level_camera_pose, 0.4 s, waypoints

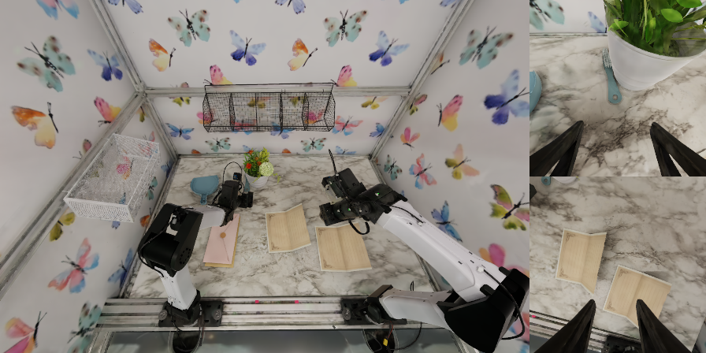R 229 603 323, -10 93 36, 96 -1 28, 52. L -105 735 497, 20 60 77, 98 -7 -20, 84. Camera 796, 0 77 63, 100 0 0
R557651331490593536596499528052 L474684374520560577598493480084

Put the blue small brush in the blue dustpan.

R557651331490593536596500527053 L471687381516552584598500481089
